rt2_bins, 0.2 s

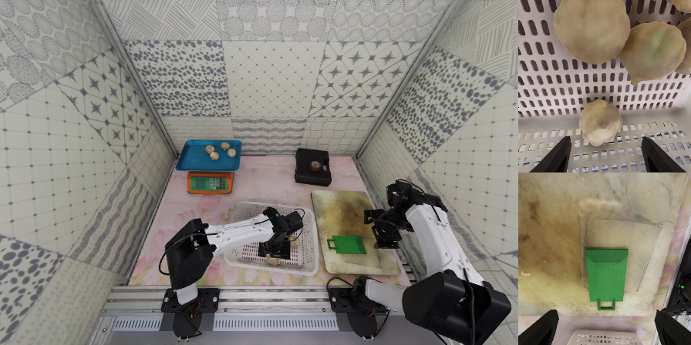R 189 -371 144, 0 0 -100, -100 1 0, 90. L 134 -4 68, -14 -8 -99, -12 -99 10, 68. Camera -46 60 799, 63 0 -77, 0 -100 0

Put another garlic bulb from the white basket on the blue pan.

0 128 128 128 128 128 128 8 125 131 112 131 128 129 67
